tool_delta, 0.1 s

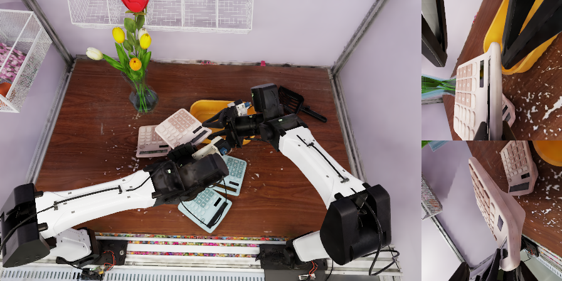R 10 626 337, -90 42 10, 35 85 -40, 46. L -45 650 293, -1 58 82, 46 73 -51, 14. Camera 840, 2 90 44, 100 -2 0

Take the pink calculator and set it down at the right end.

R510516517497502503501 L500500500500500500486
